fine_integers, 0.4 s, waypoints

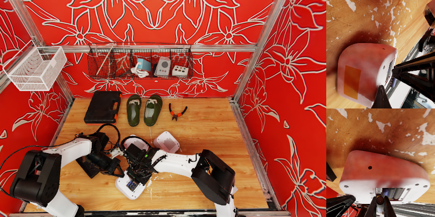R 173 91 60, -6 43 -90, -55 -77 -33, 9. L 192 146 67, -27 -66 -70, -25 -65 71, 0. Camera -110 -45 873, 67 0 -75, 0 -100 0
17313,9099,6008,-26127,7617,2602,930,19158,14604,6716,23151,-4399,-1967,0

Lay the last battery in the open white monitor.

17567,9458,5530,-26041,7762,2589,0,18967,15165,5750,23560,-4520,-2134,0
